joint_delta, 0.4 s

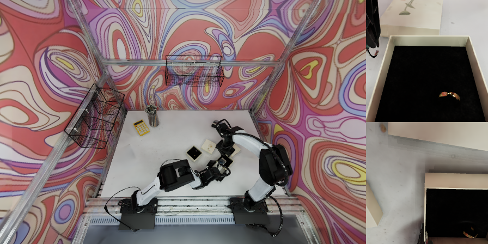R joints 21 99 69 -59 0 67, 284 -199 76, -1 1 -100, -73 -68 0, 1. L joints -73 131 60 45 -21 -10, 223 -188 12, 60 -68 -42, -75 -66 0, 82. Camera -112 67 907, 63 -1 -78, -1 -100 0

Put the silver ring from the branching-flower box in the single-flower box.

R604577617455499590499 L501501500497499501497
